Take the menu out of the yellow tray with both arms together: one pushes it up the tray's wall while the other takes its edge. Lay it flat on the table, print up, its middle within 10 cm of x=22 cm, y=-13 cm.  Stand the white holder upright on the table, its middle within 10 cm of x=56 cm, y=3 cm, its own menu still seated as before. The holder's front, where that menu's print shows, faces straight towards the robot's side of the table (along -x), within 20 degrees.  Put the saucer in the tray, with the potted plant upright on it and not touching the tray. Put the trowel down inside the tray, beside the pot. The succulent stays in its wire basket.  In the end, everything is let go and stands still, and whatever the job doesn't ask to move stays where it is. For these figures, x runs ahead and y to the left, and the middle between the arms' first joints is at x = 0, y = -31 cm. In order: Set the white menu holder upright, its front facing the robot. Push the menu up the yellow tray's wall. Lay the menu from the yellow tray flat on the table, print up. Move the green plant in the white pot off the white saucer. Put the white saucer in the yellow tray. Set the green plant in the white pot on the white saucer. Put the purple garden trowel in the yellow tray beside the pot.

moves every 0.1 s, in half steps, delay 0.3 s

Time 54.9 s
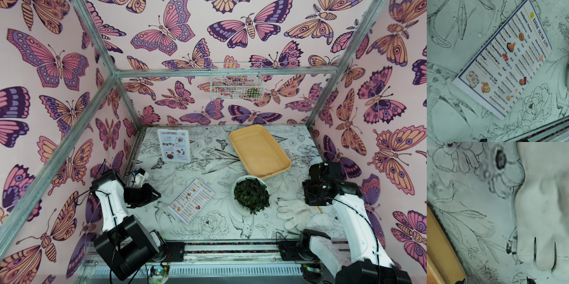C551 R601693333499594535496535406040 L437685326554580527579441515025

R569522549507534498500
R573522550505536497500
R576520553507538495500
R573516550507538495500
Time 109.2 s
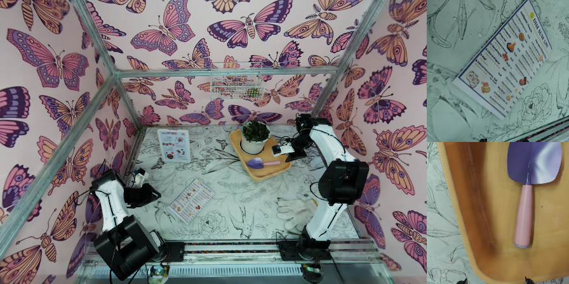C551 R586684375478597507482489598038 L437685326554580527579441515025

hold
hold
hold
hold
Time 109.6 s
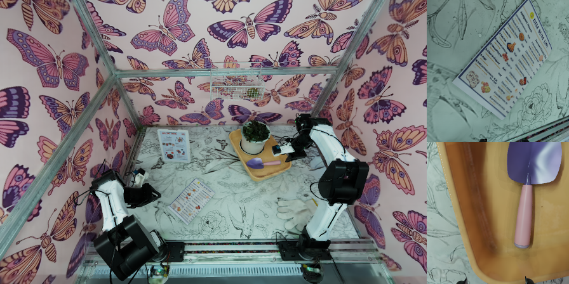C551 R586684375478597507482489598038 L437685326554580527579441515025

hold
hold
hold
hold
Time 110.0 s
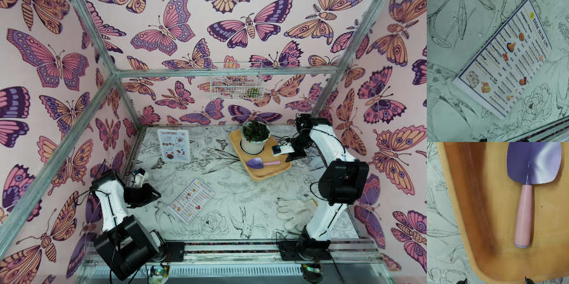C551 R586684376478597507482489598038 L437685326554580527579441515025

done
